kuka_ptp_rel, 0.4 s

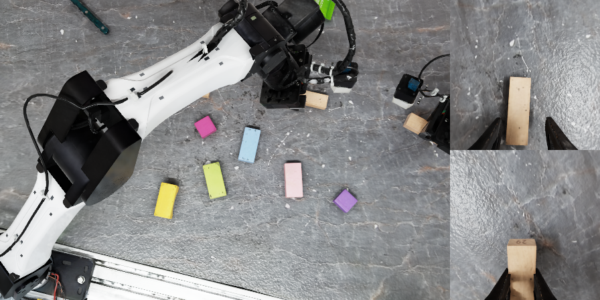R joints -4 114 83 -56 -10 -78, 383 -305 48, 5 16 -99, 96 -28 0, 24. L joints -37 140 118 -50 23 46, 397 -76 32, -2 -48 -88, -100 -5 5, 44. Camera 141 0 755, 17 4 -98, 23 -97 0

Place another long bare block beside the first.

R: PTP_REL {A1 9.91, A2 -1.71, A3 0.50, A4 -1.55, A5 0.05, A6 5.15}
R: GRIP(0.0)
L: PTP_REL {A1 1.60, A2 -16.86, A3 -24.40, A4 10.48, A5 -13.41, A6 -26.61}
L: GRIP(70.1)
